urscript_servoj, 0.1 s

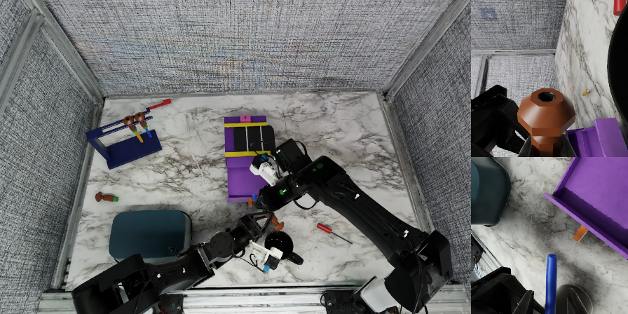R joints 35 99 82 -58 -28 7, 261 -28 149, -7 52 -85, 51 -72 -48, 27. L joints -59 91 24 60 -6 89, 225 -44 141, 58 -80 -14, -8 12 -99, 20. Camera 32 49 914, 44 -1 -90, -2 -100 0
servoj([0.6104, 1.7197, 1.4343, -1.0048, -0.4887, 0.1155]) # right
rq_move(182) # right
servoj([-1.0303, 1.5943, 0.4202, 1.0442, -0.1049, 1.5510]) # left
rq_move(201) # left

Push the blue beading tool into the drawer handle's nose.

servoj([0.6091, 1.7196, 1.4355, -1.0015, -0.4843, 0.1124]) # right
rq_move(178) # right
servoj([-1.0329, 1.5906, 0.4168, 1.0430, -0.0970, 1.5502]) # left
rq_move(255) # left
